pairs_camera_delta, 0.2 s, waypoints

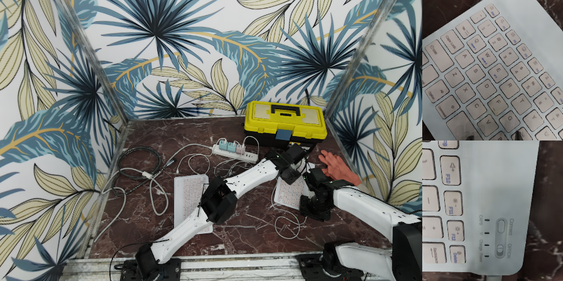R 379 291 796, 6 58 81, 94 24 -24, 31. L 346 147 891, 50 28 82, 54 64 -54, 30. Camera 832, -3 -63 -78

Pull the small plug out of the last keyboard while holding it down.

R: position x=+0 y=+1 z=+2 rotation rx=-0.2 ry=+0.4 rz=+0.5 grip=-1 | L: position x=-1 y=+14 z=+12 rotation rx=-1.0 ry=-0.9 rz=+1.4 grip=-1
